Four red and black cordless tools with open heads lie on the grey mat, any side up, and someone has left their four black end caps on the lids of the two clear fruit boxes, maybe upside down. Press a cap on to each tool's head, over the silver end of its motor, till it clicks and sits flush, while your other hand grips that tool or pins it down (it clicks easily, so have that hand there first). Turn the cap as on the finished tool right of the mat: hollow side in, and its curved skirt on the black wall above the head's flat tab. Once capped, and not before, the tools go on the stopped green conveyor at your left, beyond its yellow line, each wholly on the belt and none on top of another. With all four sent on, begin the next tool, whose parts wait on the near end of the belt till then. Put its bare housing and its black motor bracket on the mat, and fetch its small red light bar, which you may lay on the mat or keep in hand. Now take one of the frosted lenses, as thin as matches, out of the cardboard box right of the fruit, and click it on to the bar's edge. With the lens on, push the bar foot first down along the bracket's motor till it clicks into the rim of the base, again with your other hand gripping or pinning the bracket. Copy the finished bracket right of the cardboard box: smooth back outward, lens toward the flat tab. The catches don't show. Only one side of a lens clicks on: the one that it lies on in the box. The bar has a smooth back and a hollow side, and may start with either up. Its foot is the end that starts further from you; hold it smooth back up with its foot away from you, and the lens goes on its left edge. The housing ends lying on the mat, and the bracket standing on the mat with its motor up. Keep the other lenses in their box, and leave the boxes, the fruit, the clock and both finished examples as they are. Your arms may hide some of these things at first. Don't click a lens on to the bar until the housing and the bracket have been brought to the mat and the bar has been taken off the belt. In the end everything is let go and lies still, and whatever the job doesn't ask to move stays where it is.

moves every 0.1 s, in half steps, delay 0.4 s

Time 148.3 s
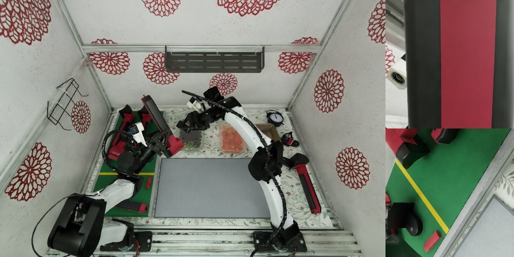C551 R493670384419559497554575539057 L477648366562469572546441434035

R504482464457508507490 L487488490508494499490
R505484465459506506490 L492490492506496498490
R508488466461506505490 L496494495
R506488467461504505490
R507492475471504503490
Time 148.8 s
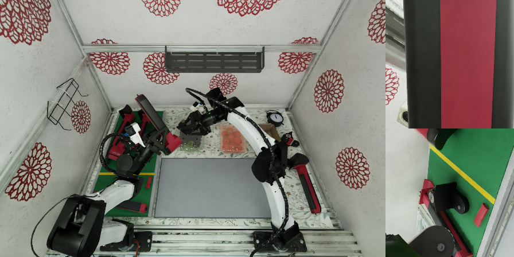C551 R493666377415552487551586510057 L474645365557463573550445433035

R506492478474504504490 L503506501
R507492475474504504490 L503506501
R507488475474502504490 L503506501
R506484478474502506490 L503504501
R505488481478502505490 L503504501
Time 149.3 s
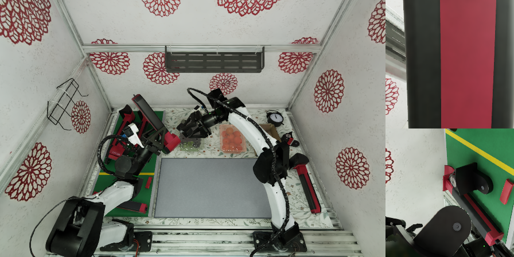C551 R493663372414547481549587491057 L473643364555460573551446433035

R505492485482502503490 L503504501
R506494489488500503490 L503504501
R505496491493500503490 L503504501
R506498493494500502490 L501504502
R506500493 L501504502
